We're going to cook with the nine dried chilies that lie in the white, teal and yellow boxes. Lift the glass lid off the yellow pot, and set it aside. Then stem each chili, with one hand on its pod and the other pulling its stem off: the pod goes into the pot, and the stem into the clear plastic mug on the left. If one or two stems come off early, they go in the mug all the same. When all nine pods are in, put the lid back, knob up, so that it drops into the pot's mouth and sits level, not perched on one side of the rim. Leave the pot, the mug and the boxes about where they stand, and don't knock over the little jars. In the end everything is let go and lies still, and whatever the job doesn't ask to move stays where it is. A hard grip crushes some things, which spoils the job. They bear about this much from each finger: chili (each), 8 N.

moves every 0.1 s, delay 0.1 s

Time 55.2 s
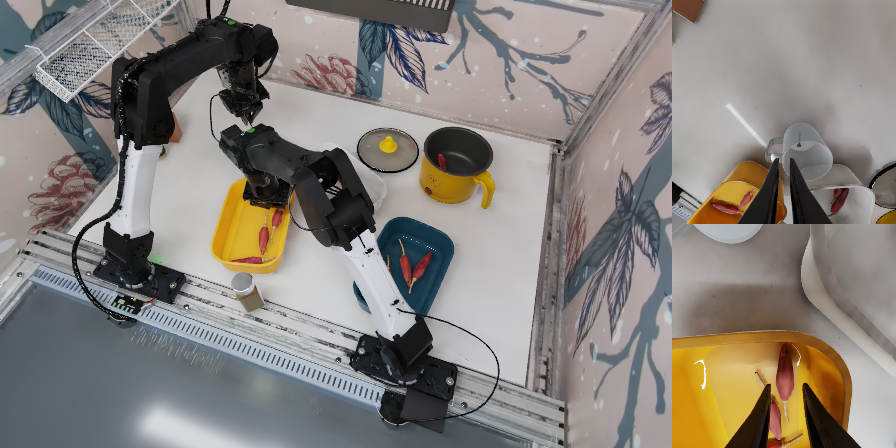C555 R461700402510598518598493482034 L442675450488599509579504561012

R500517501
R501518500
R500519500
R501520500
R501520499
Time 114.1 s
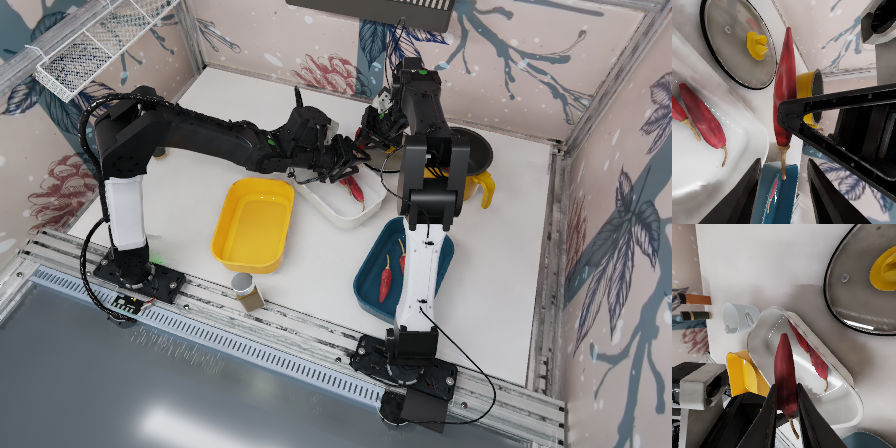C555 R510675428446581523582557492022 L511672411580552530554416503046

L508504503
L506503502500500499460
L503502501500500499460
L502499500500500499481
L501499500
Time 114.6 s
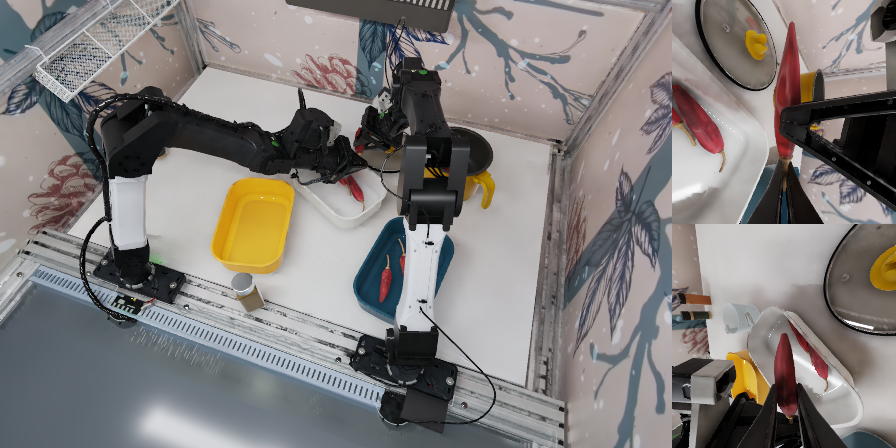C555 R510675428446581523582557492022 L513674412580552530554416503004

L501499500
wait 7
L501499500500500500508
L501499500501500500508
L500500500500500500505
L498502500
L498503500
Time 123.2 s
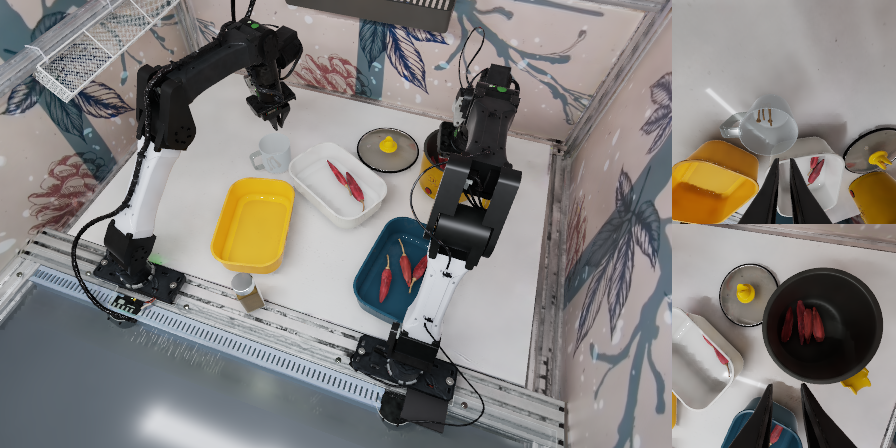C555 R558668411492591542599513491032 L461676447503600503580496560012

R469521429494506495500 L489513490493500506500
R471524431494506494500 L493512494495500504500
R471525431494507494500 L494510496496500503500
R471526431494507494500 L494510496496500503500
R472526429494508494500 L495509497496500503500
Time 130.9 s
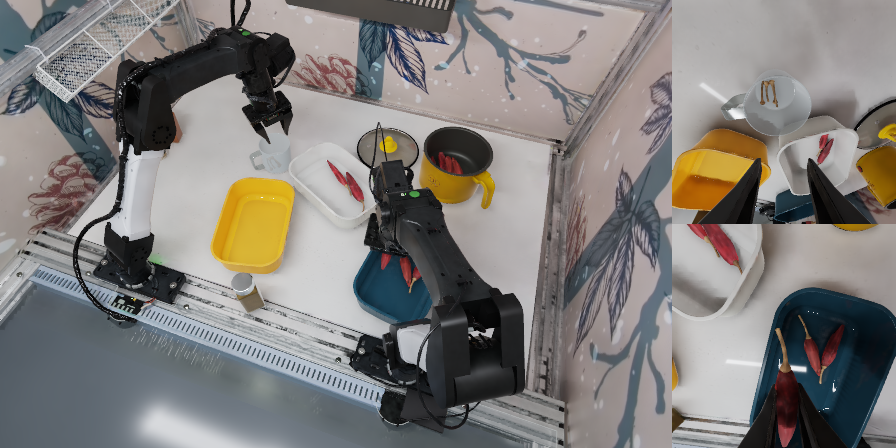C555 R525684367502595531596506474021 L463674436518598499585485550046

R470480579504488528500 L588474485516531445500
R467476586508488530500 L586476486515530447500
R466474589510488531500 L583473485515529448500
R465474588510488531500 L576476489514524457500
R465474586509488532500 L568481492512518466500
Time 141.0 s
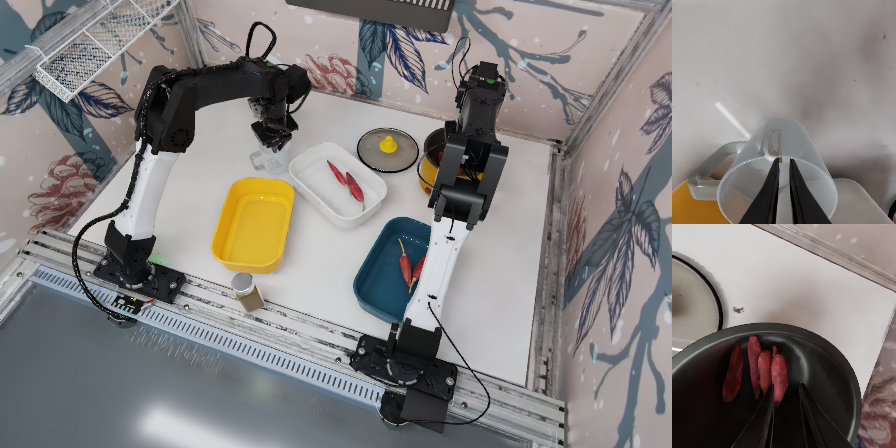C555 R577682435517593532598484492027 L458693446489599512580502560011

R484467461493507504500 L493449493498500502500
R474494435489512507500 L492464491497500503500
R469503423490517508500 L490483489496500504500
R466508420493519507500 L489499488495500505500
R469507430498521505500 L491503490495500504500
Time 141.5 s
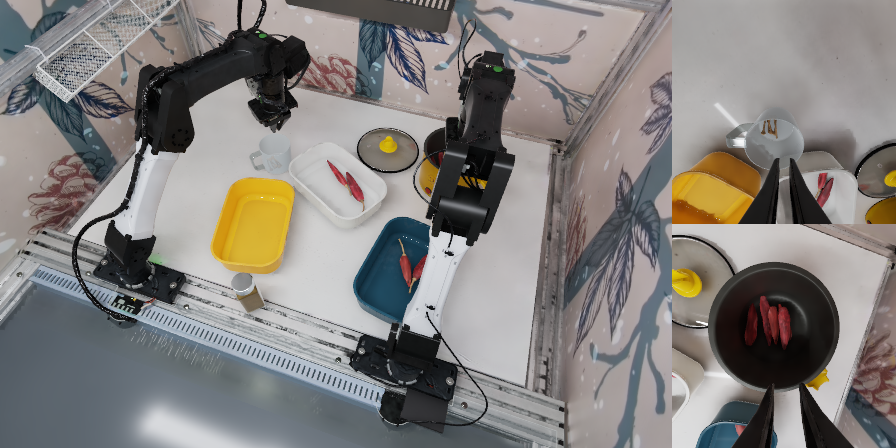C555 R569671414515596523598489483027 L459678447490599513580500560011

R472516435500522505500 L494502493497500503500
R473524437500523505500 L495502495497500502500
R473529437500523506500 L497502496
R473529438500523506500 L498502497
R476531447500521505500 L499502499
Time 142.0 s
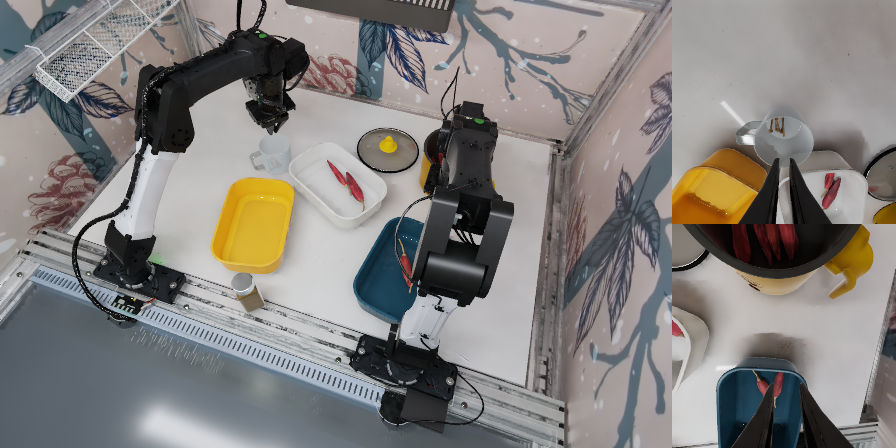C555 R557678383512598517592495460027 L457679445488599511580503560011

R479534455500519504500
R486542474500513503500
R493548487500510502500
R499543500501506501500
R501536506502504500500
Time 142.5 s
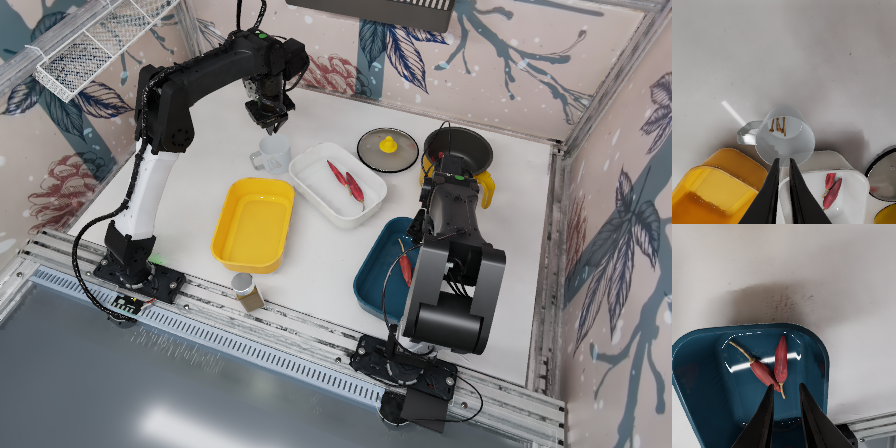C555 R550693365511598514583498445027 L457679445488599510580504560011

R502523509
R501514507
R500508505
R500507501
R499508499496501501500
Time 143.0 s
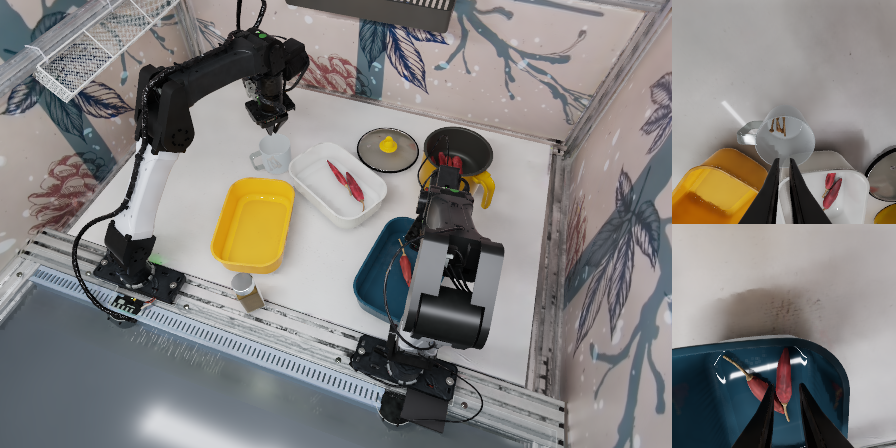C555 R550698367512597519582501443027 L457679445488599510580504560011

R499508497495500501500
R499507497496500501500
R499503499
hold
hold
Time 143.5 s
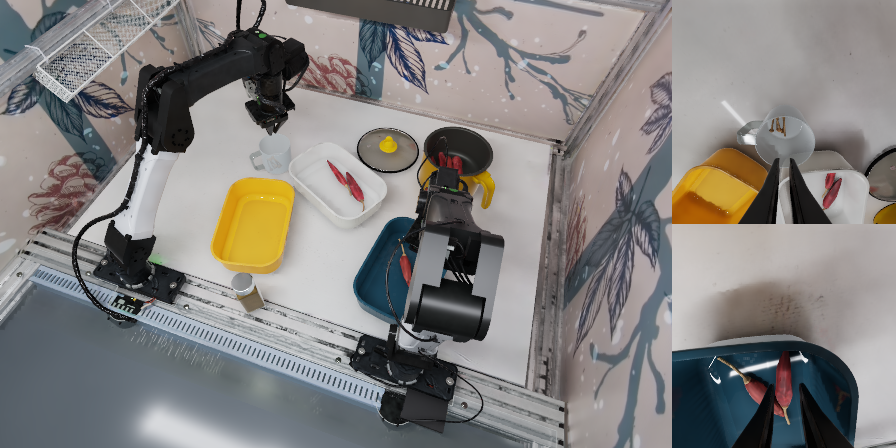C555 R550700367511598516582499443027 L457679445488599510580504560011

hold
R500506500
R499512501
R499518501
R498522501
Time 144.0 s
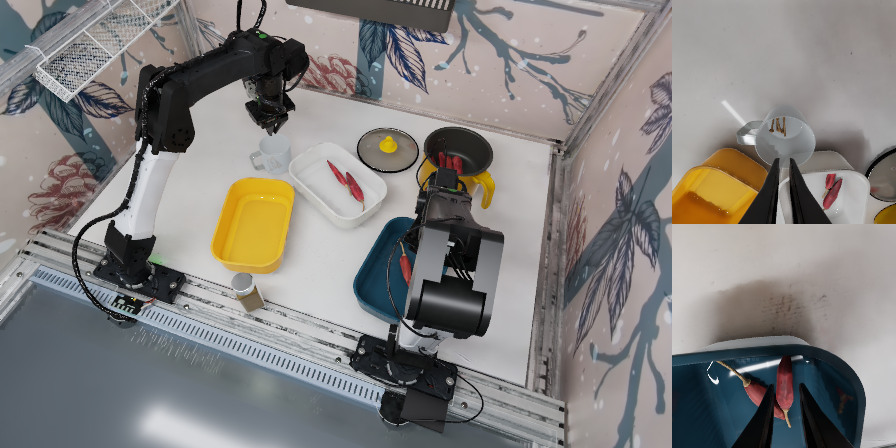C555 R550702367511598515582499443027 L457679445488599510580504560011

R499519501
R501515503
R501509503
R501505502
R501503501
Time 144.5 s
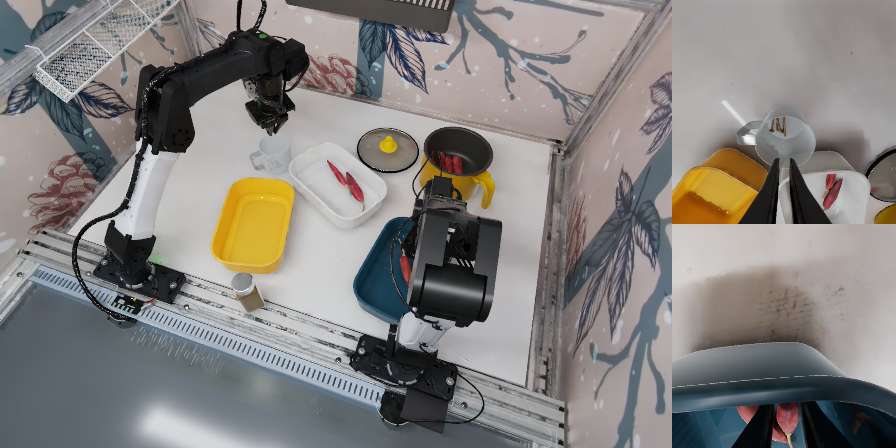C555 R549708367511598514582499443027 L457679445488599510580504560011

R501502499
R500503498
R500503498
R500502498
hold
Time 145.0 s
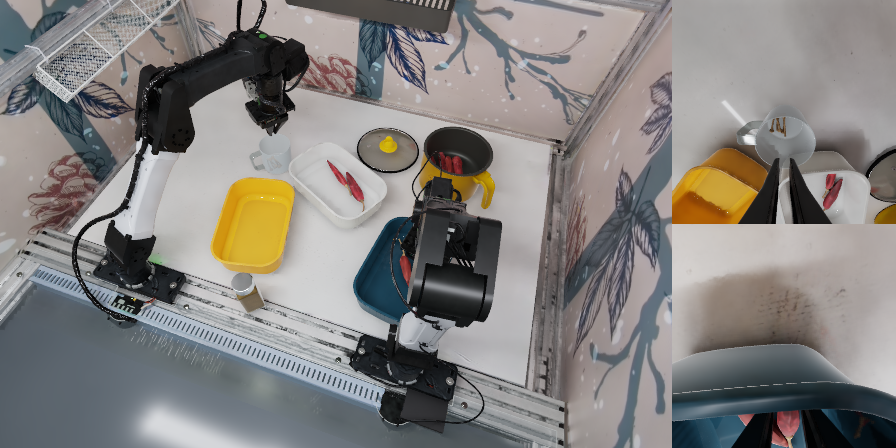C555 R549708367511598515582499443027 L457679445488599510580504560011

hold
hold
R501500500500500500490
R501500500500500500490
R501500500500500500494
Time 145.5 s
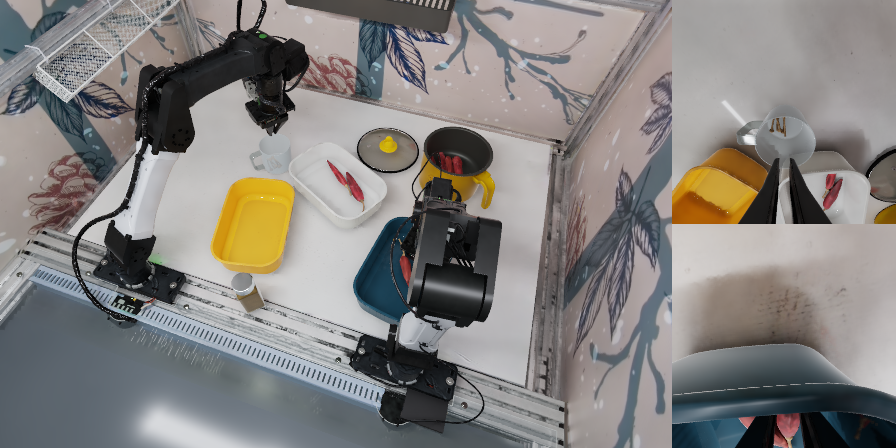C555 R549708367511598515582499443022 L457679445488599510580504560011

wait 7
R500487500
R499474500
R500454501
R500438503
R495436510502498502500
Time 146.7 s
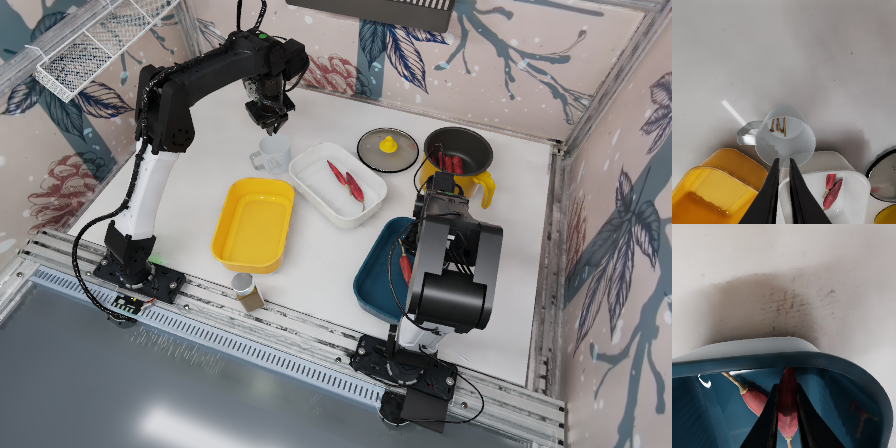C555 R549702368511598515582499443019 L457679445488599510580504560011

R488443512500496505500
R473460527501491511500 L517494483506506489535
R462472541502487516500 L535488466511512477535
R453483555503484519500 L551475454517516466519
R450485564506482521500 L573453457525519455500
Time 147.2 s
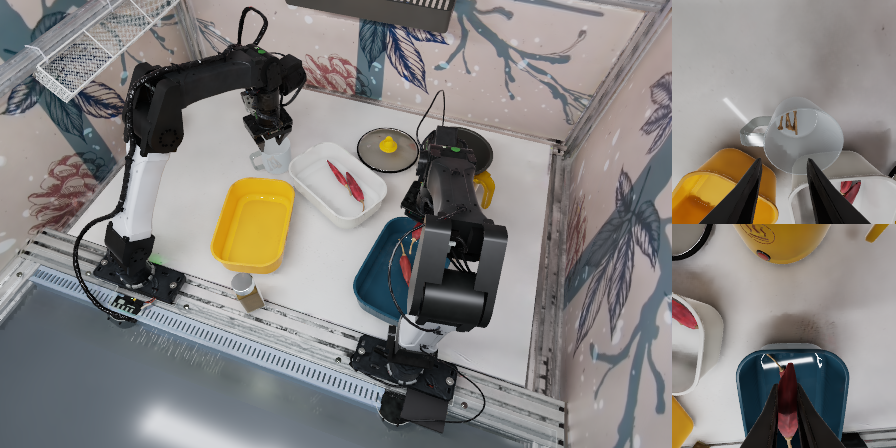C555 R544683381503598521586508450019 L457685435491599508582503557046

R448483570508481523500 L582447464528520450500
R448480572509480524500 L581452466526519451500
R447479573509480524500 L579457465524518452500
R445479570508479525500 L579455463523518451500
R444479568507479525500 L577451467522517452500
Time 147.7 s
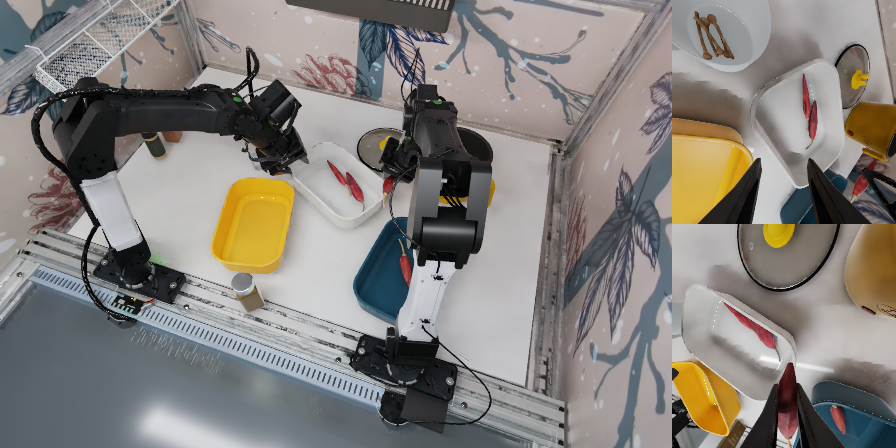C555 R526680411474593527590534471019 L477678413541588526583453530046

R444480566506478526500 L575446472521515454500
R458484540503484520500 L568449487517510461500
R473488513501489514500 L560456496514507468500
R485491492498494508500 L543464503509504477500
R490490493499496506500 L527472503506502484500
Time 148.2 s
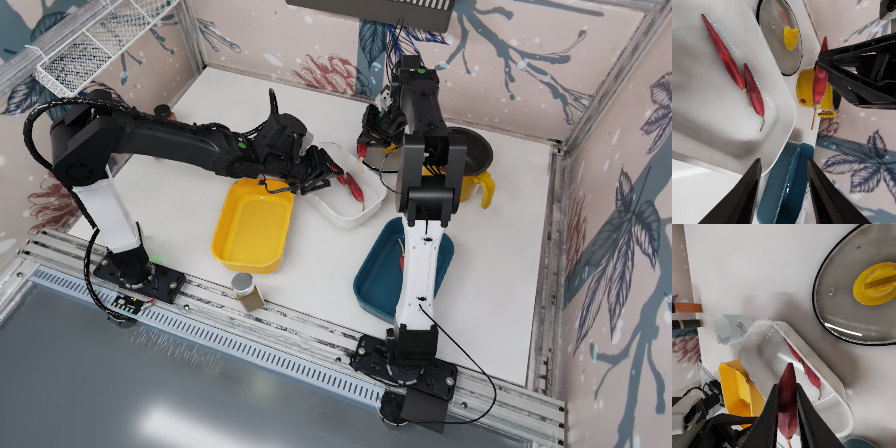C555 R512677432451583525584553490019 L497674402573562528563423507046

R492490497501497504500 L518470502505501487500
R493490498502497504500 L515469501504501488500
R495490500502498503500 L512472501504501490500
R496491500502498502500 L511474501503501491500
R497492501 L510476501503501492500
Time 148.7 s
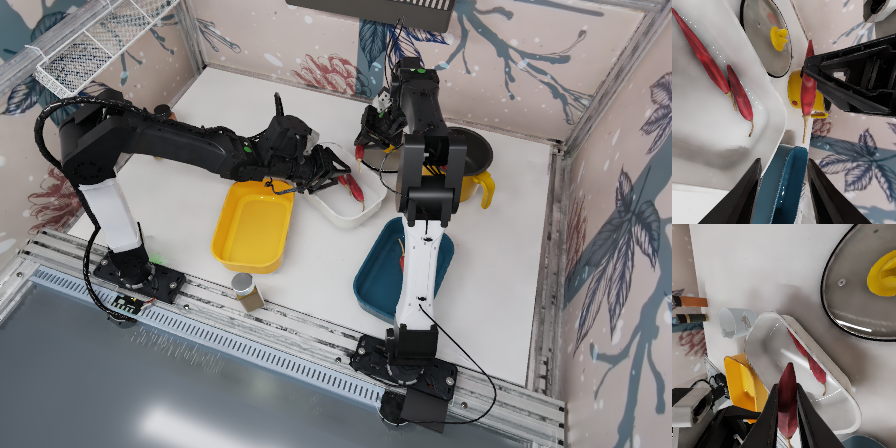C555 R510676431447582523582556491019 L500673403576557530559419505046

R499496501 L508480501502501493500
L505484500502501495500
L502491499501500497500
L500494499
L500496499
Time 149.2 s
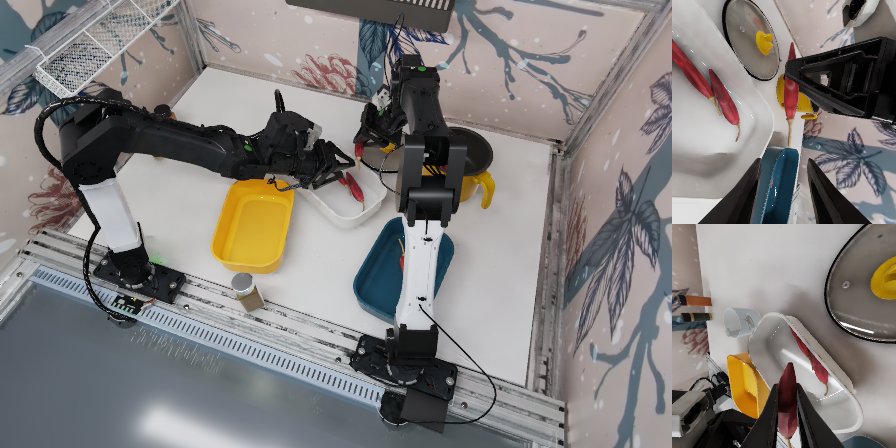C555 R510675431446581523582557492019 L502668404580552531554416503046

L499497499
L499498499
hold
hold
L500502499
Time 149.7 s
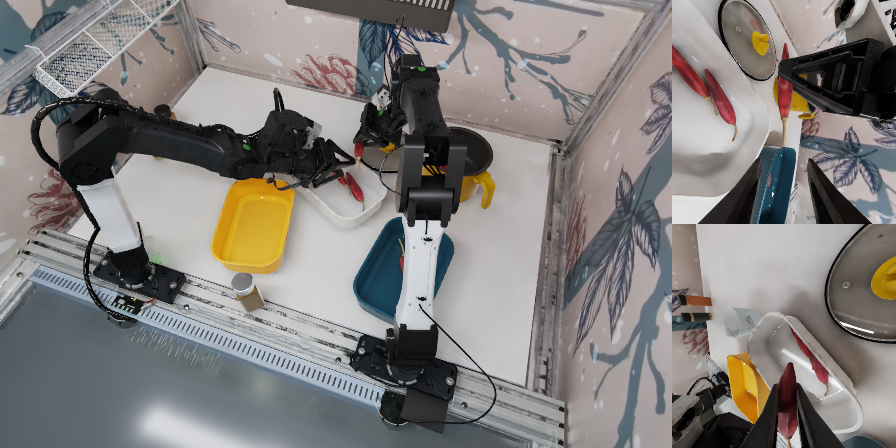C555 R510675431446581523582557492019 L502667404580551531552415503046

L500502500
L499503500
L499502500
L499502500
L499502500
L499502500
L499502500
L499502500
L508506504
L516510508
L523514511
L526519513
L521519511
L517514509
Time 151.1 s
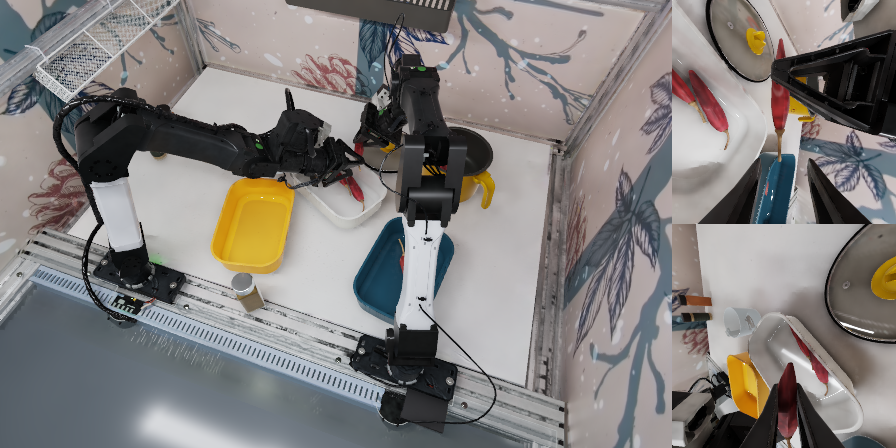C555 R510675431446581523582557492019 L508669406580551531553415503046

L512509506
L509506505
L506507503
L505507503
L504508503
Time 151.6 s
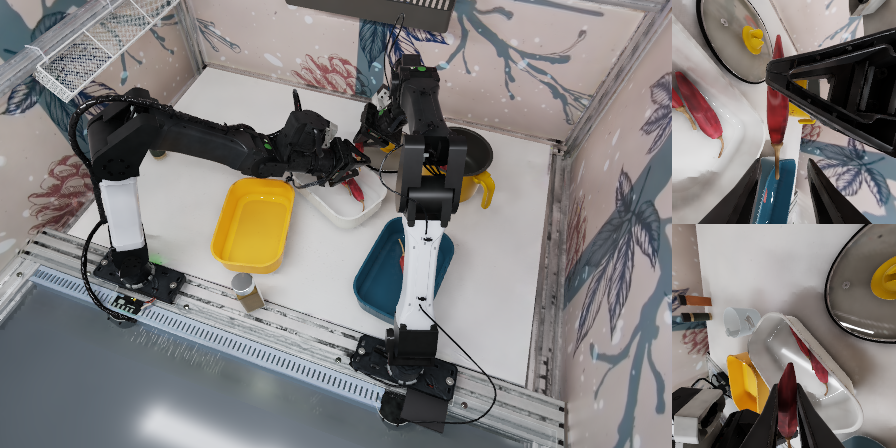C555 R510675431446581523582557492019 L511670407580551531553415503046

L504509503
L504508503500500501460
L503508502500500501460
L502504501500500500480
hold
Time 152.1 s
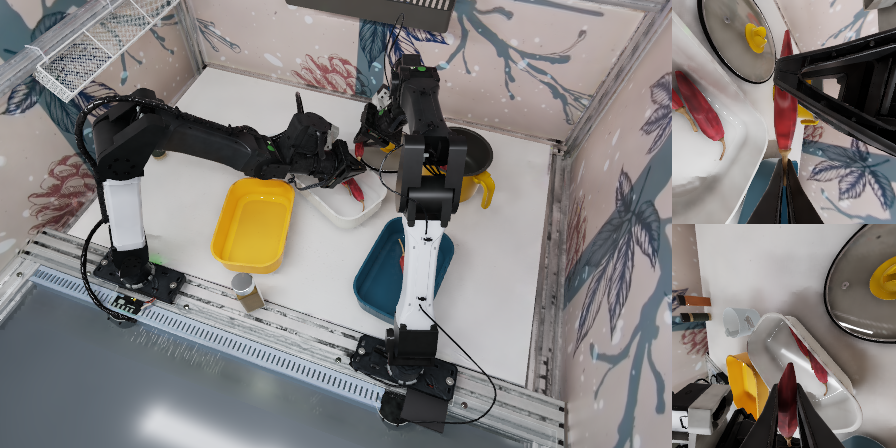C555 R510675431447581523582556492019 L512672408580552531553416503004

hold
hold
hold
hold
hold
hold
hold
R498499499
R499499499
hold
hold
hold
hold
hold
hold
hold
hold
R498501499
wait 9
R499500501 L499501495
R499500502 L499501490
R502499504 L495500485
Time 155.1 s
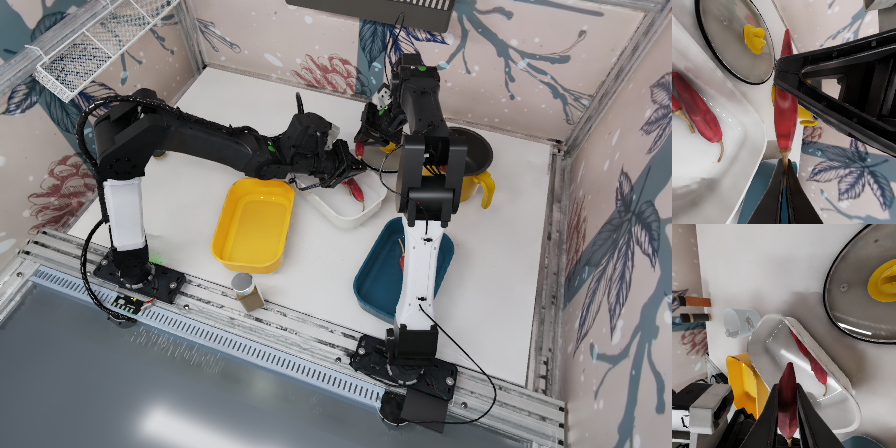C555 R510674431447581524582556493019 L512672408580551531553415503004

R505499506500500499500 L491499478499500501500
R523496507501501494500 L478499483495498507500
R542495509502501489500 L465503490491496513500
R570495511504501481500 L446512509483492525500
R595500508503502474500 L432521526477488535500
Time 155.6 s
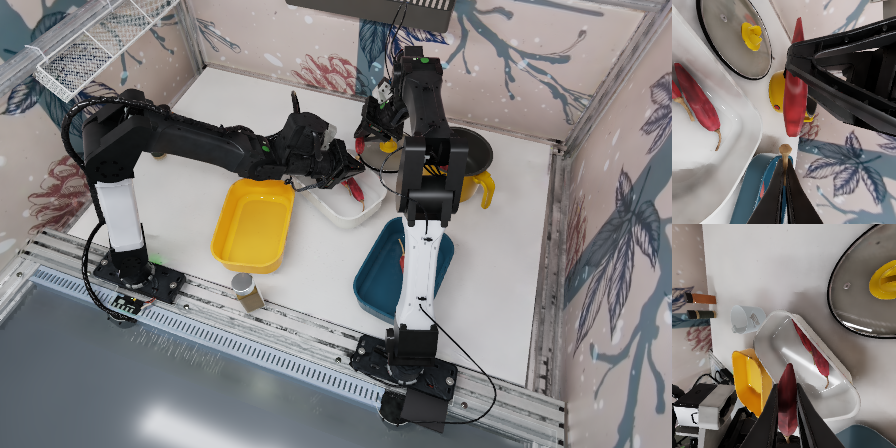C555 R512668431447581524583556495019 L509669404579553531554416506004

R608508500499503470500 L423520541474484540500
R607513495496502468500 L417521543471483543500
R599520492496501467500 L413533535468484546500
R594525491497501467500 L408546527464485550500
R584536490494501469500 L405549520463487550500
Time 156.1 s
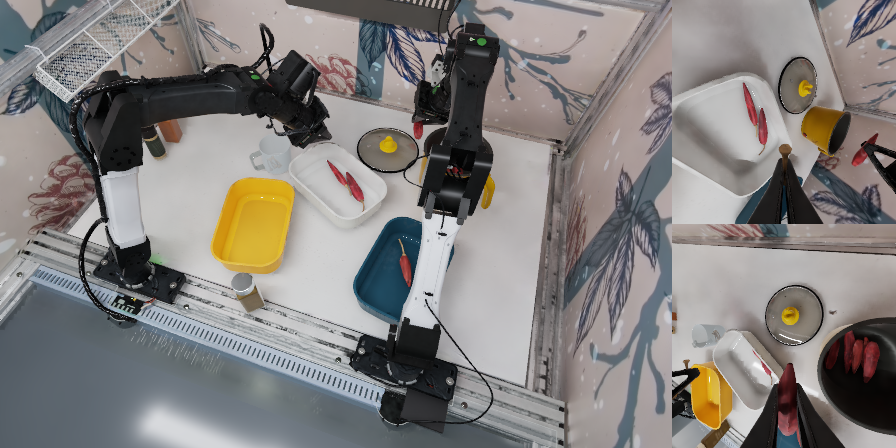C555 R546662434472590534595532494019 L490666429547583528574445538004

R579533496495501470500 L405540515464488547500
R564533502499500473500 L413535505470492538500
R552541504500500478500 L421533497476495531500
R538552503500500483500 L438537486482499523500
R532548508503501486500 L458539485488502516500
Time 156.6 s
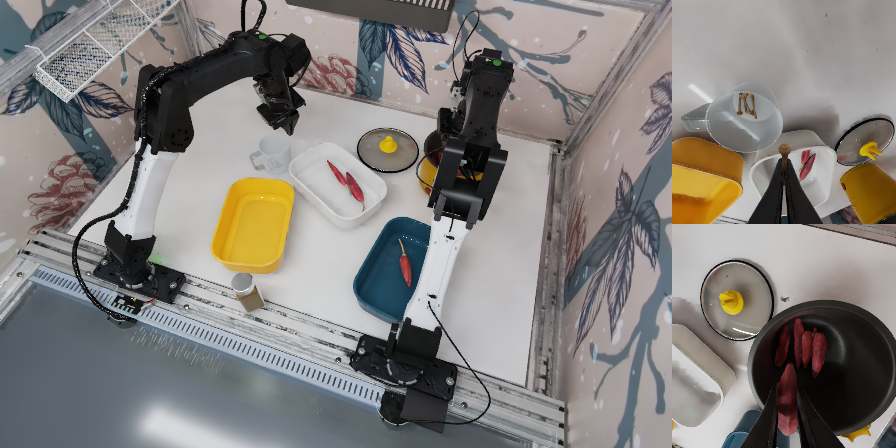C555 R563679430490596526599512493019 L466680445509600504578491562004

R530533514506501487500 L472544486491503511500
R530521518507502487500 L480545490494502509500
R529508516507502488500 L487537495497502506500
R526505509504502490500 L489533499498501505500
R523505503501502491500 L488524497497501506500
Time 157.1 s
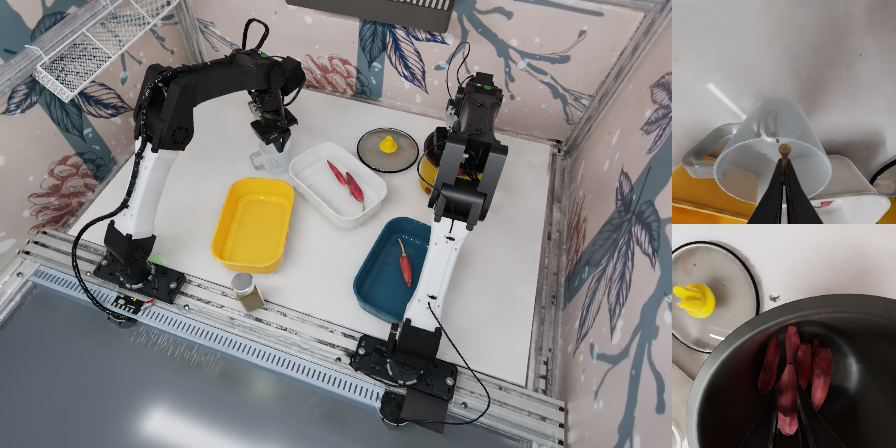C555 R566690432494595529600508495019 L461693443502600498580500561004

R522504501500502491500 L487517495496501506500
R522505499499503492500 L485511492496500507500
R522505499499503492500 L484508491495500507500
R519505498499503493500 L483508490495500507500
R514505498498502495500 L483508490495500507500
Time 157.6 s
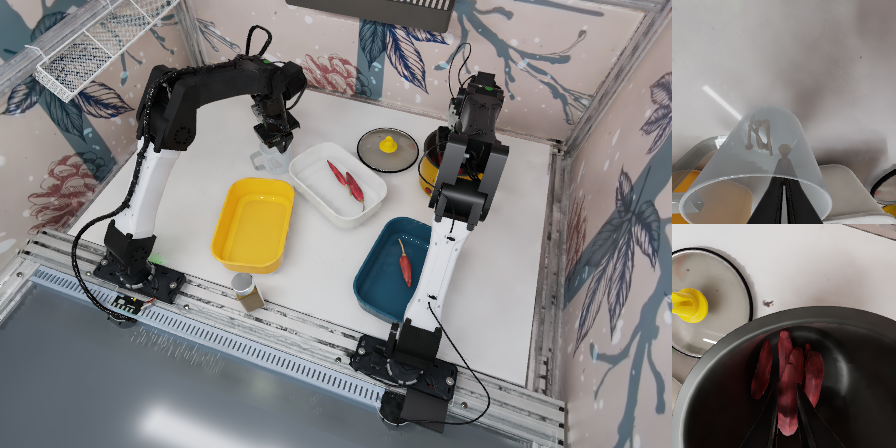C555 R569690433498595531600504494019 L462697445503600499580498560004

R507505499498501497500 L484508490495500507500
R502504499 L487506491496500506500
R500504500 L492504493497500504500
R499504501 L496502495
R499504501 L499501498
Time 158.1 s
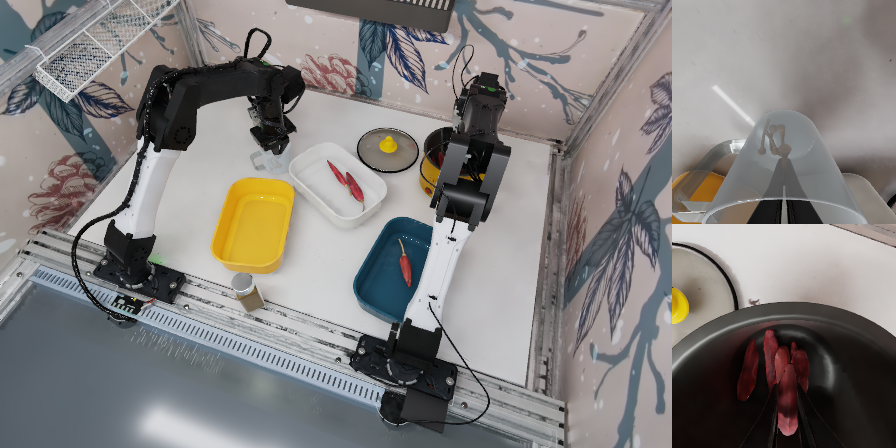C555 R572691433503595530600499492019 L458699443498600496580504560004

R498504501
R498503501
hold
hold
hold
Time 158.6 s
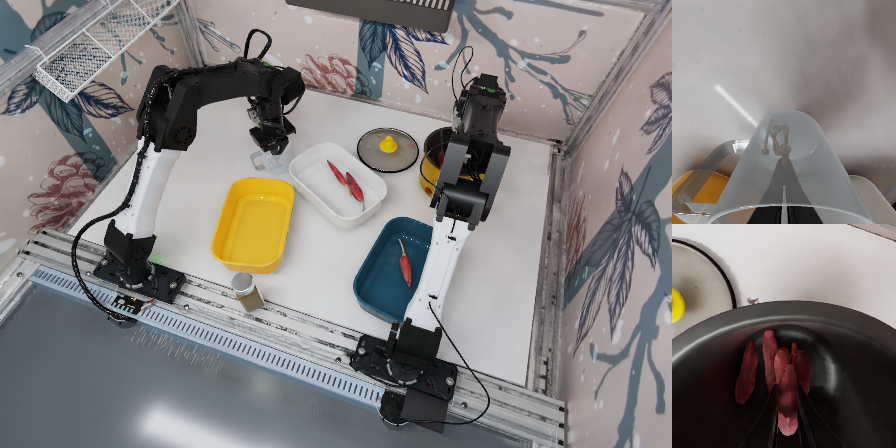C555 R572692433503596529600500492019 L458699442497600495580505560004

hold
hold
hold
R499500500501500500506 L501499500500500499509
R500500500501500500506 L501499500500500499509
L501499500500500499505
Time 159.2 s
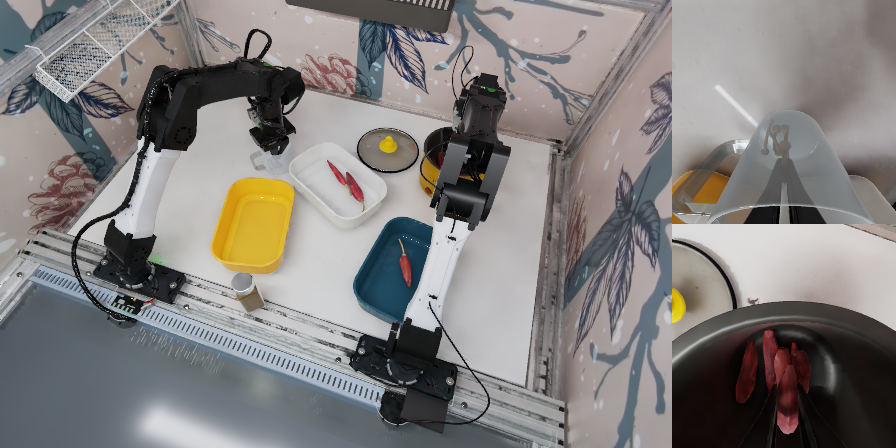C555 R572692433503596529600500492022 L458699442497600495580505560009

hold
hold
hold
R499483499 L500489501
R499465500 L499480503
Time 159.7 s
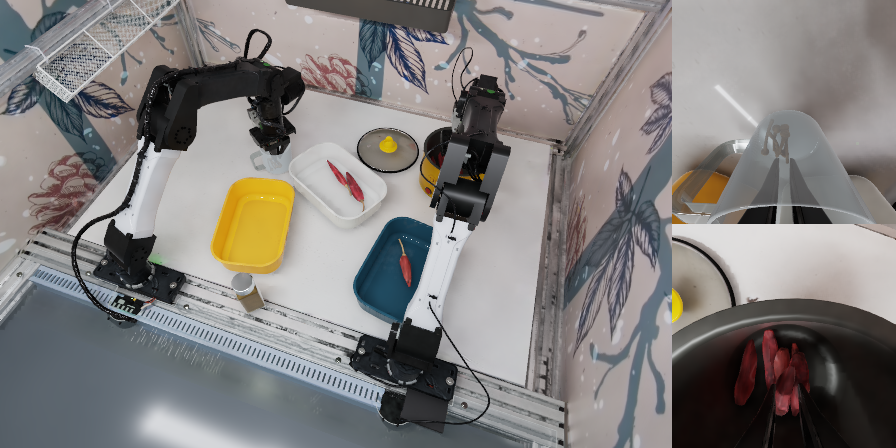C555 R572692433503596529600500492024 L458699442497600495580505560012

R498446498 L499466503
R498434496 L499455503
R488449475498498501500 L498450499
R479467456494497502500 L496449495
R466490432491495503500 L494466493497500502500
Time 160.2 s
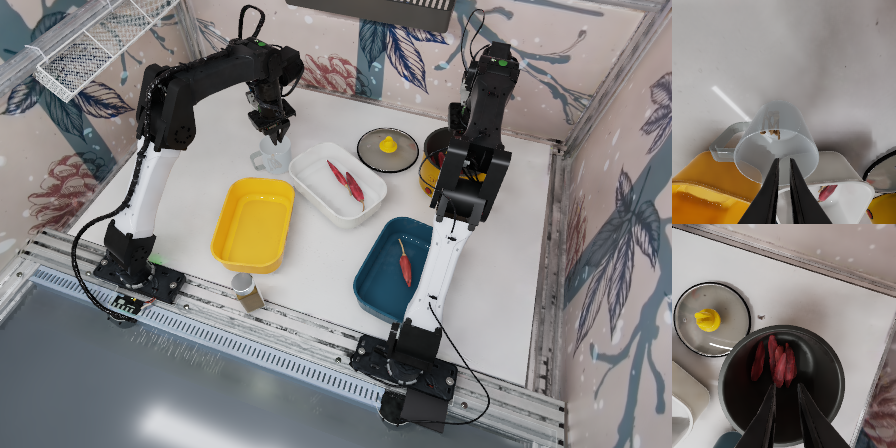C555 R572673433504594534600498492024 L460685445500600499580501560012

R461489425496493501500 L492485491496500504500
R458489426502492499513 L492501490495500504500
R461490435507491498513 L494503493496500503500
R464500441508492498507 L497501497
R465510442507492498500 L498501498
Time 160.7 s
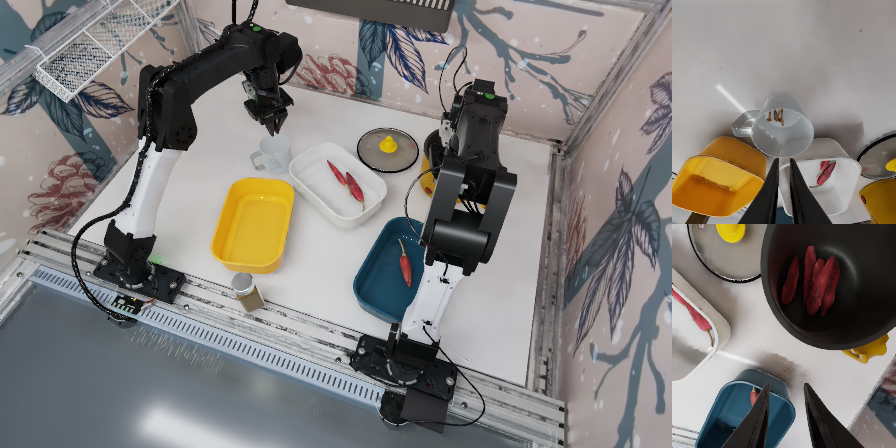C555 R556675399498597524600502499037 L458678444499600497580503560012

R464516441505492498500 L499501499
R464516441505491498500
R469519449505492498500 L501498501
R474524455504494499500 L501497501
R484533473503496499500 L500498501
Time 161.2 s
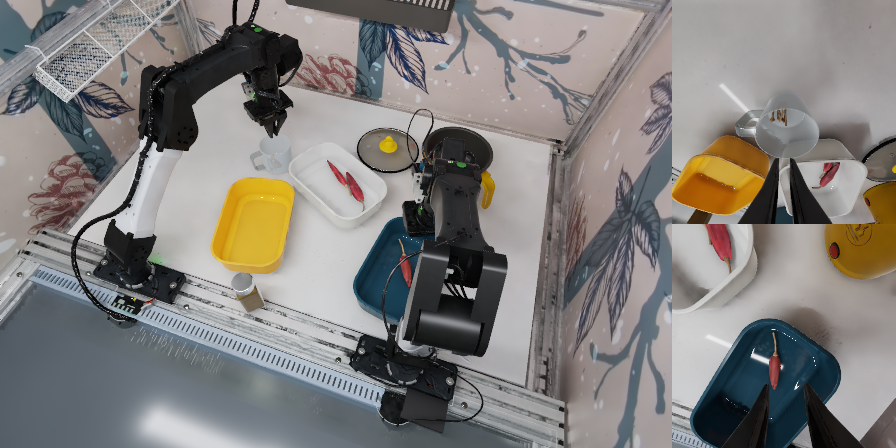C555 R540684371496597526600501510037 L458679443497600495580505560012

R491540486503498499500
R498536500504499499500
R501530507505500498500
R502514512506500498500
R502505512505500499500
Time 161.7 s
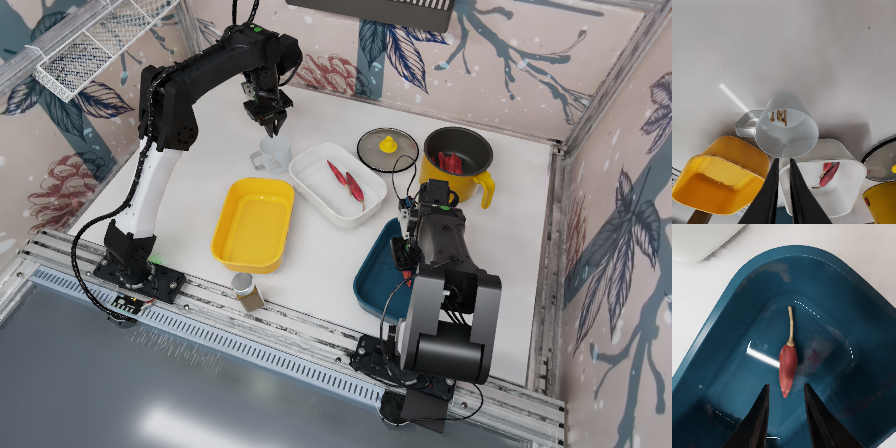C555 R536699363495597525599501513037 L458679443497600495580505560012

R502499509504500499500
R501499505
R501500502
hold
hold
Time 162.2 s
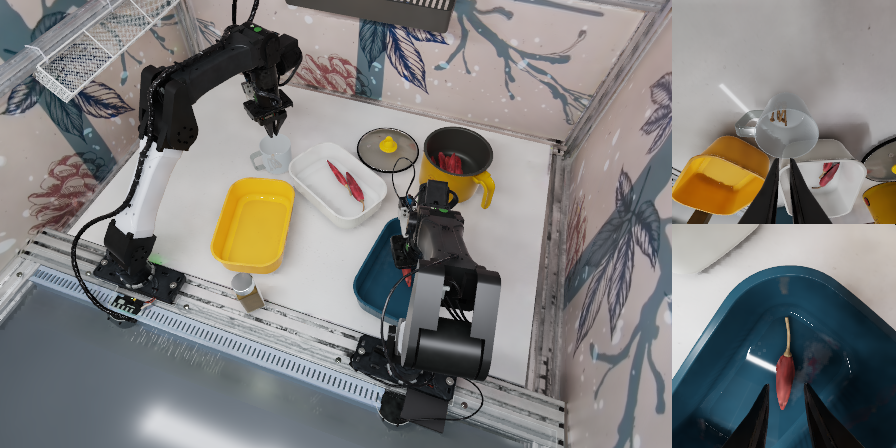C555 R537700366496596529599500513037 L458679443497600495580505560012

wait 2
R500507500
R499513500
R499519500
R500519501
R500515504
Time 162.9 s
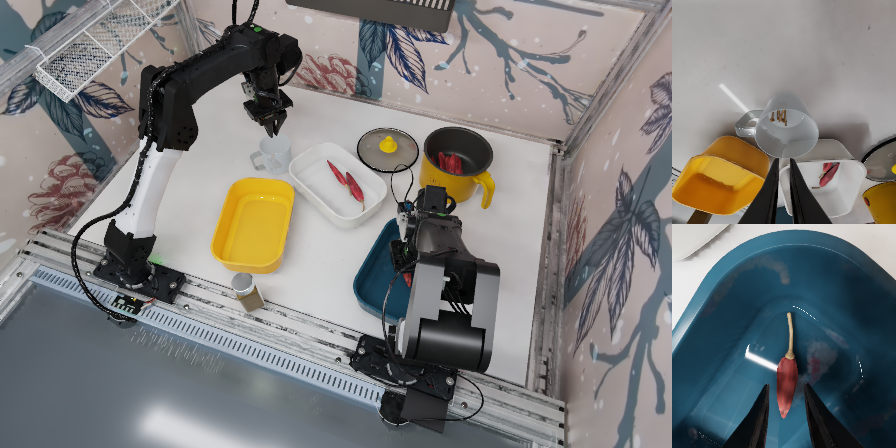C555 R537705365496596527599501513037 L458679443497600495580505560012

R501511506
R501506506
R501502505
R500500504
hold
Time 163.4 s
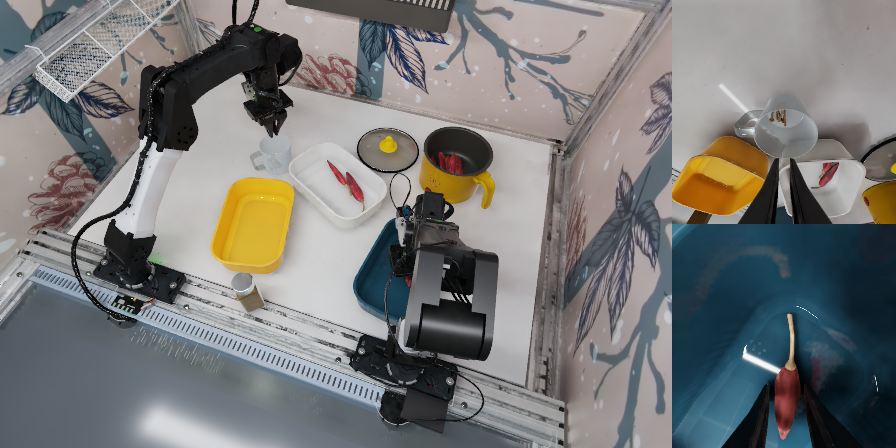C555 R537708366496596528599500513037 L458679443497600495580505560012

hold
R500500500500500500479
R500500499499501500479
R500500499499501500488
hold
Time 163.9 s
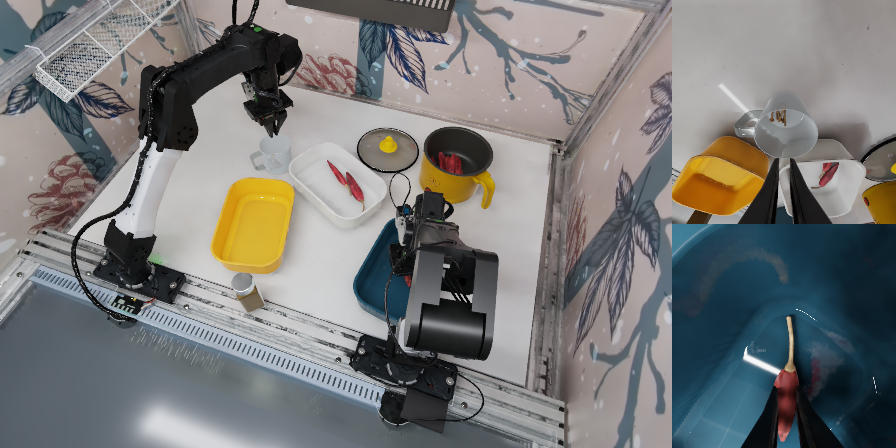C555 R537708366496596529599500513018 L458679443497600495580505560012

hold
hold
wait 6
R500488500
R500475500
R501456502
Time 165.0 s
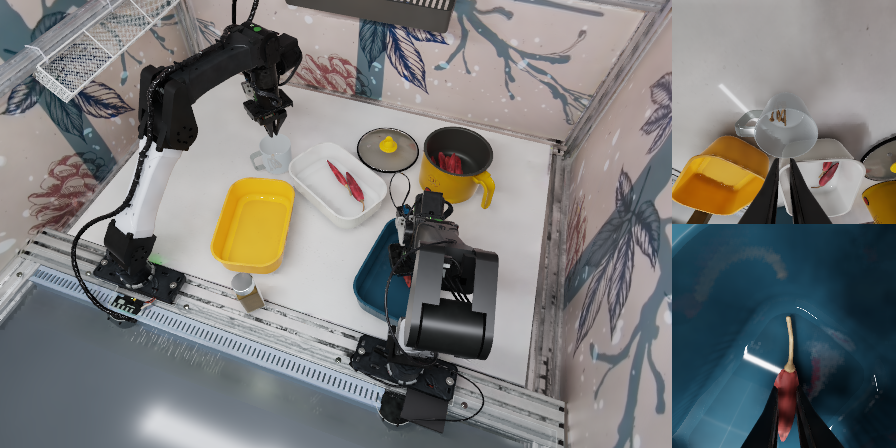C555 R536708365496596527599501513018 L458679443498600496580505560012

R501441503
R496439510502501502500 L522493492504509486535
R490446512499502505500 L543485484508517471535
R479461527496504513500 L562475478512524458519
R470473542495506520500 L579465483517527449500
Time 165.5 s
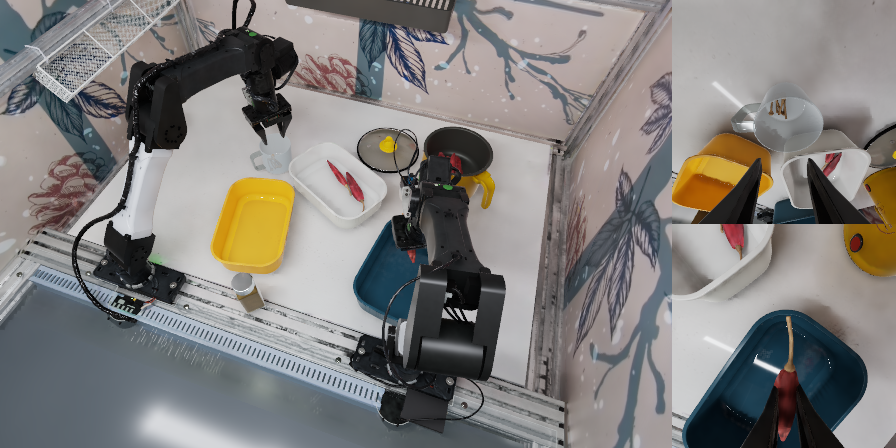C555 R536686371495595530599501512018 L460679438508600495583496555046

R461481556495508526500 L589465486518529445500
R456481565498510529500 L591469486518530445500
R454479570501511530500 L589472487517529447500
R453476573503511531500 L586469486517528449500
R453476574504511532500 L579472491515523458500
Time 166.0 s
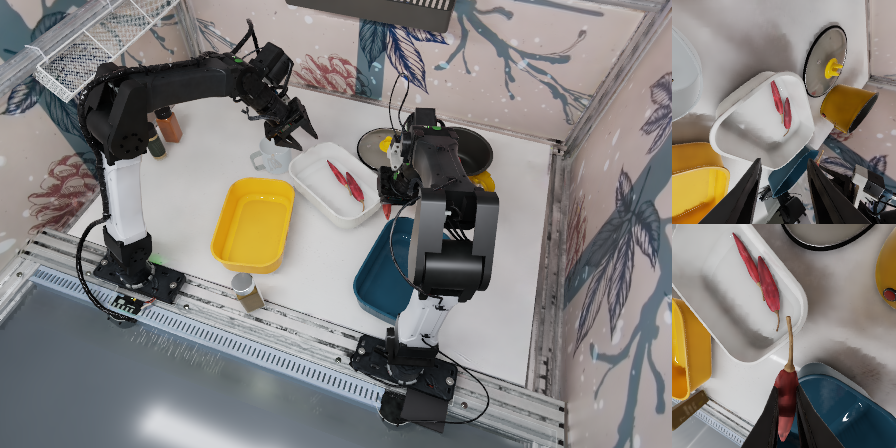C555 R523681394472593524596528501018 L482671428561579498577442525046

R452474577505511533500 L571476494513517466500
R465479554504508525500 L551483499510511477500
R478482531504505517500 L532497501505507487500
R489486511504502510500 L518503502502504493500
R494487507504501506500 L514504502500502495500
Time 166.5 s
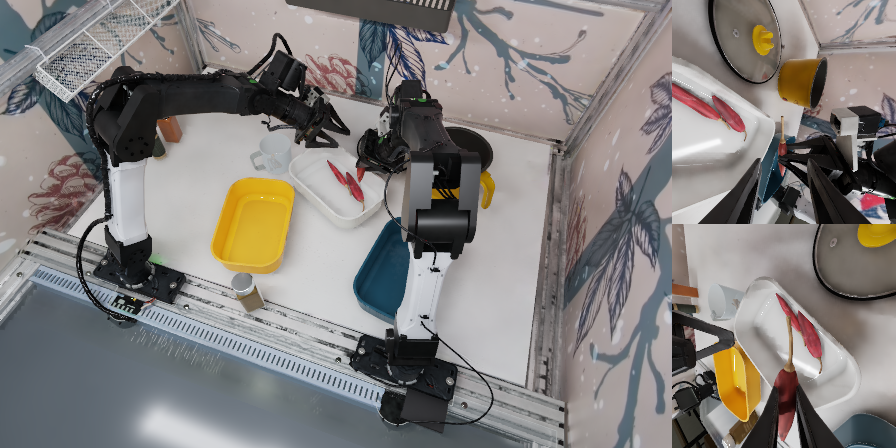C555 R511677414452583528585552490018 L499665424582558494558419505046

R495488508505500505500 L512505502500502496500
R496488508506499504500 L511506501500502497500
R497489507506499503500 L509506502
R499491505505499502500 L506502501
R500493503503499501500 L504497502
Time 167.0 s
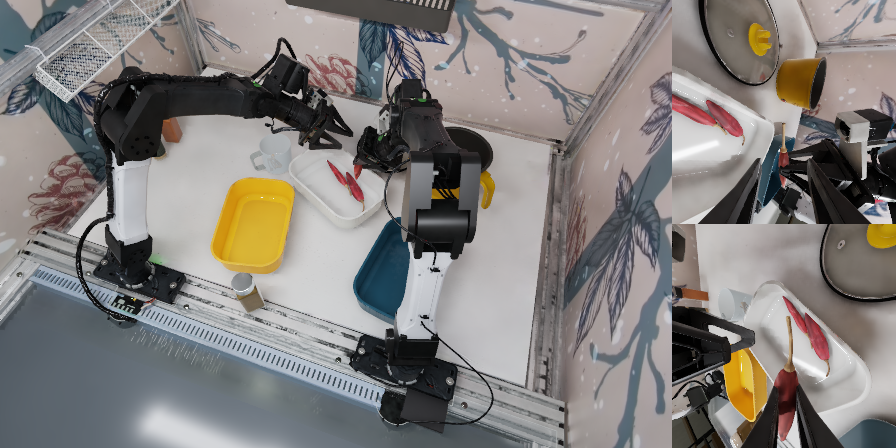C555 R509676416448580530582556490018 L501667425583556493556417505046

R500494501 L502494501
R500495501 L502495501
R501497500 L501496501
R501498499 L501497501
R501499498
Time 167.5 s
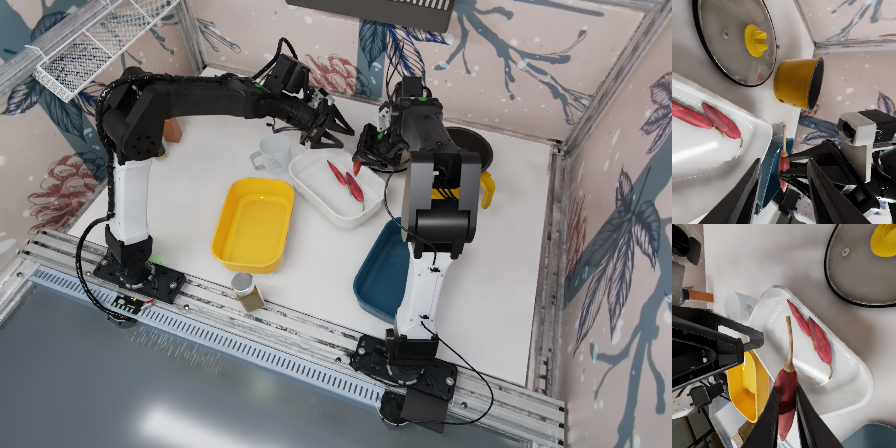C555 R509675417447579531581558492018 L502666426584554493555416504046

hold
hold
hold
hold
hold
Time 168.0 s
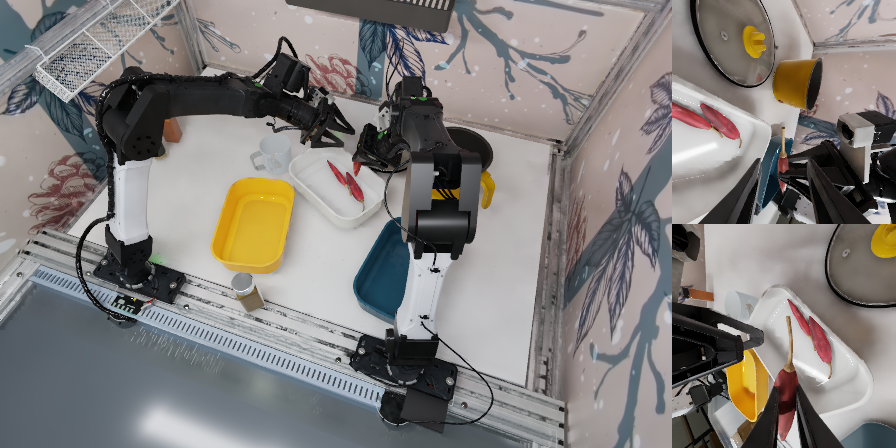C555 R509674416447579531582557493018 L502666426584554493554416504046

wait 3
L508506498
L517511497
L524516497
L526519499
L522515502
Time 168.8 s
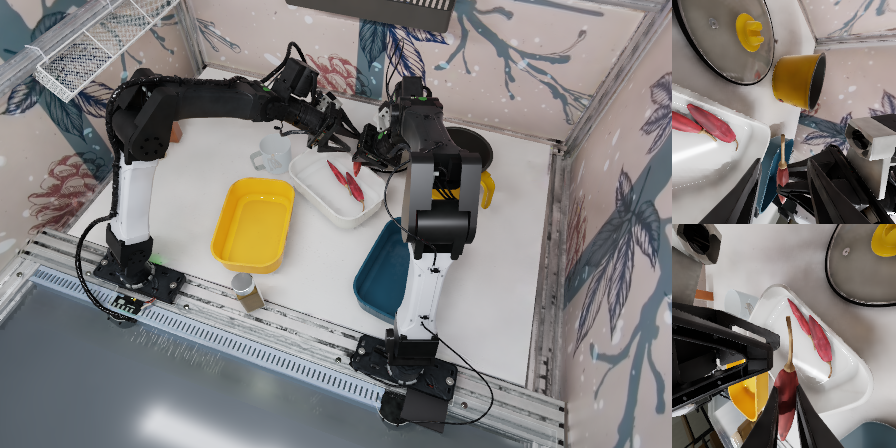C555 R509674416447579531582557493018 L507669424583555491555417504046

L518509505501497499500
L512502506502497498500
L508500506502497498500
L504499505502498499500
L503500505
